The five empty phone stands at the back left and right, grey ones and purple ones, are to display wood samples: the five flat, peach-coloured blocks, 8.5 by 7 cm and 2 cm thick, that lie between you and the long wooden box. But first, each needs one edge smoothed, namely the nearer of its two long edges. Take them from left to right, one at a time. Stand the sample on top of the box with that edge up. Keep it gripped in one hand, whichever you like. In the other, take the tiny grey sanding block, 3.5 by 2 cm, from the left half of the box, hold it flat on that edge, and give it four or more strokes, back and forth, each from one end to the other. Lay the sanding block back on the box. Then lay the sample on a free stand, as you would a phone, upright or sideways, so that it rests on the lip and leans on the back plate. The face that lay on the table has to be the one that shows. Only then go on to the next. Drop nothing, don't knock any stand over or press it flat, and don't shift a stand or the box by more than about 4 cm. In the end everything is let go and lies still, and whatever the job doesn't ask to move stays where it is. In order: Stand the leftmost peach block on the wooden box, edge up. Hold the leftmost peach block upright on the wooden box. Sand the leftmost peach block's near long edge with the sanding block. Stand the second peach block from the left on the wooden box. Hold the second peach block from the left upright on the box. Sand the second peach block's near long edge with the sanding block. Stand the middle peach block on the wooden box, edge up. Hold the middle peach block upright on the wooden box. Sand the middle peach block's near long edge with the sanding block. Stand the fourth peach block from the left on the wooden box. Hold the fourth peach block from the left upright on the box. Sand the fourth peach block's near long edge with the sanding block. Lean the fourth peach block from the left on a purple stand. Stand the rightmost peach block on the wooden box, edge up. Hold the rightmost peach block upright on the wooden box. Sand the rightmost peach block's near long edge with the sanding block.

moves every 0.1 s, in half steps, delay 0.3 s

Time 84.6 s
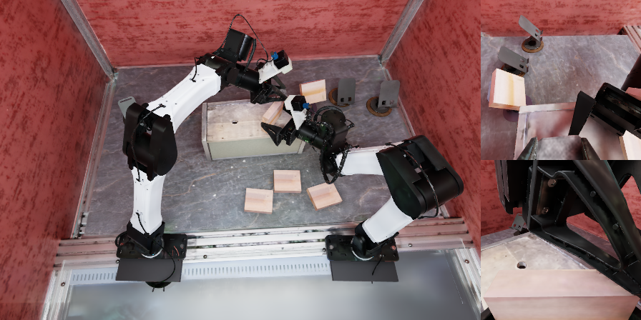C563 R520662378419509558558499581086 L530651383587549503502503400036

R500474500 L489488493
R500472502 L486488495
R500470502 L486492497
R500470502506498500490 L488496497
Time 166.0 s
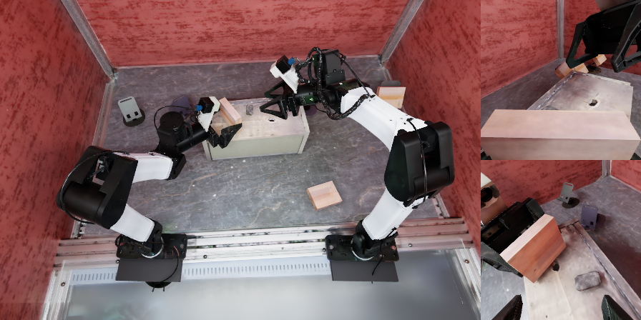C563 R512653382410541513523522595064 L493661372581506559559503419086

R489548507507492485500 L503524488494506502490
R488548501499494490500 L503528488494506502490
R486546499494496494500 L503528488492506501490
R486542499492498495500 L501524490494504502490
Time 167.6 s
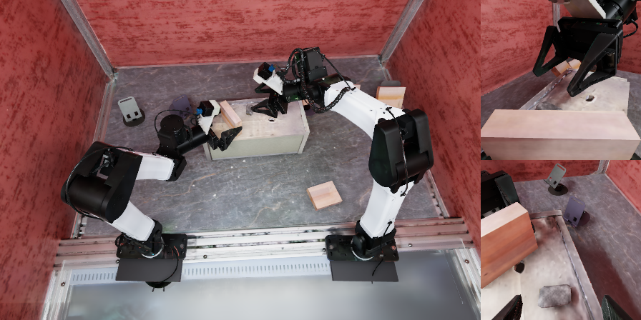C563 R506660389415550517517496598064 L494663371582506557557503418086

R499502492 L500510498
R501502492 L500510498
R500502494 L500508498
R500502494 L500510498
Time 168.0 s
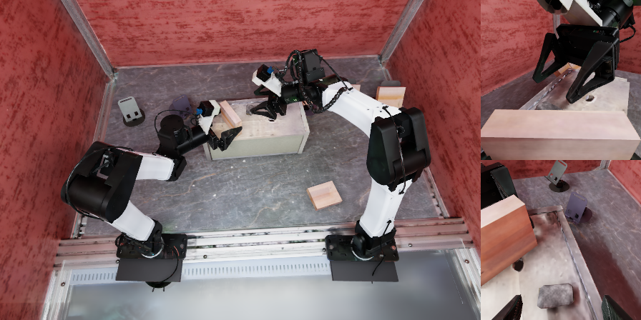C563 R506663389415551516517498599064 L494663371582505557557503418086

R500502496 L500508498
L500508498
L500508498
L500508498
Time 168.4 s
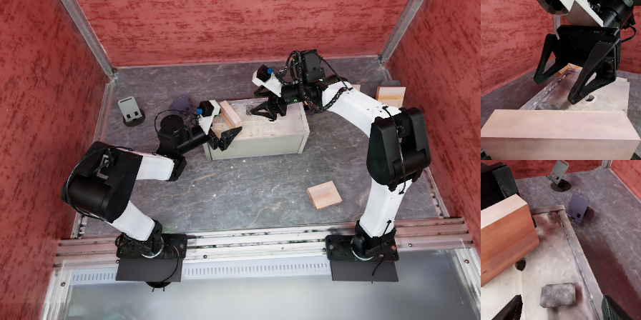C563 R506663388415551515516499599064 L494663371582505557557503418086

L500508498
R494510500 L500508498
R488518499500498500500 L500508498
R484522499 L500508498
R486520499 L500508498
R490516503 L500508498
R489512507 L500508498
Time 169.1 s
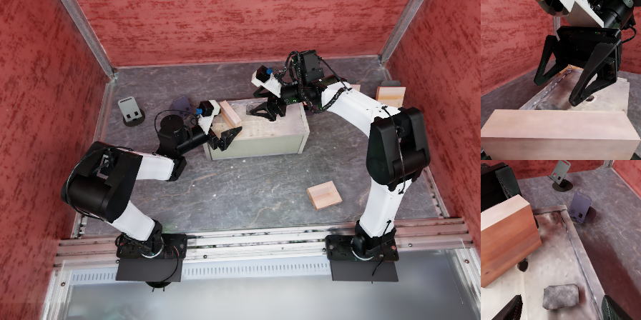C563 R505664388415551514516500599064 L494663371582505557557503418086

R489514509 L500508498
R487518509 L500508498
R487520509 L500508498
R491514509 L500506500
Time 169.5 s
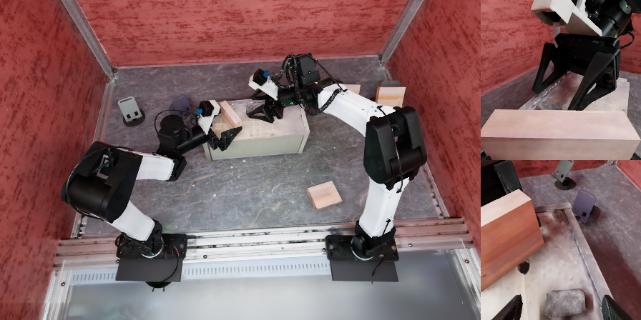C563 R503666387415551512515501599064 L494663371582505557557503418086

R495510508 L500506500
R499506508 L500504500
R499506508 L500504500
R499504508 L500504500
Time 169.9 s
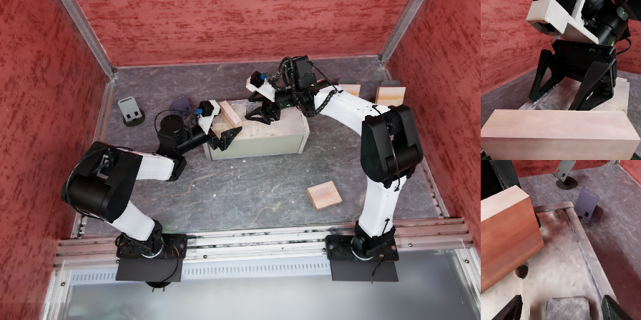C563 R501668387415551511514502599064 L494663371582505557557502418086

R501504508 L500504500
R501504508 L500504500
R502504506 L500504500
R502502506 L500504500
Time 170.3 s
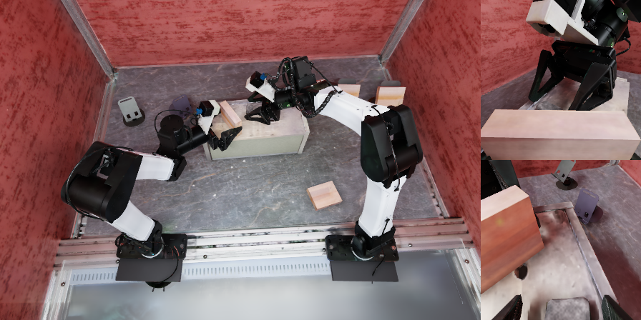C563 R501669387414551511514501599064 L494663371582505557557502418086

L500504498
L500504500
L500504500
L500504500
